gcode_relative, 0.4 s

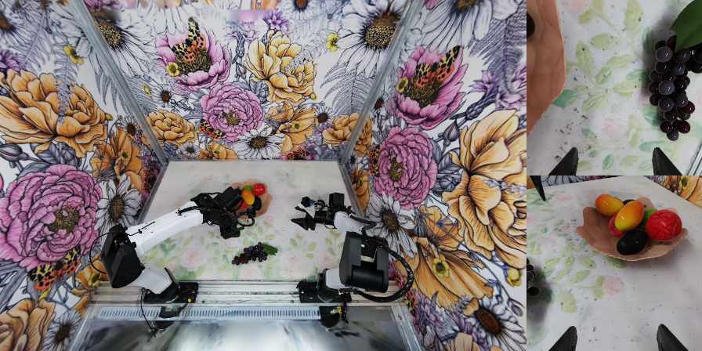R 283 -208 128, 33 85 -42, 93 -37 -1, 63. L 214 55 136, 10 -28 -96, -96 -28 -2, 62. Camera -131 -58 889, 65 0 -76, 0 -100 0

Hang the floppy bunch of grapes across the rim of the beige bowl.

T1 G91 G1 X0.0 Y0.0 Z0.0 A0.0 B0.0 C0.0 S63.8
T2 G91 G1 X-56.3 Y-16.7 Z0.4 A-2.8 B-0.3 C-2.3 S61.7
